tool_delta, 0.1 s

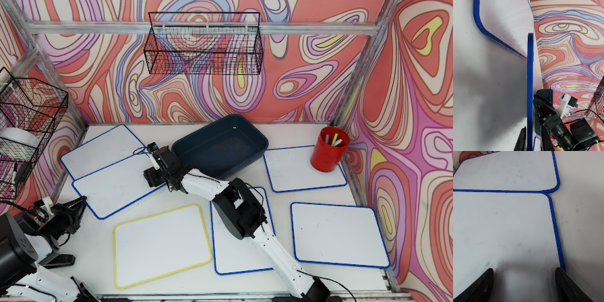R -284 837 582, -65 59 49, 70 21 68, 66. L -480 787 427, 32 26 91, 19 -96 20, 13. Camera 868, 0 77 63, 100 0 0

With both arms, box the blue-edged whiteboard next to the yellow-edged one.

R484477505506496497499 L499500502500500500499
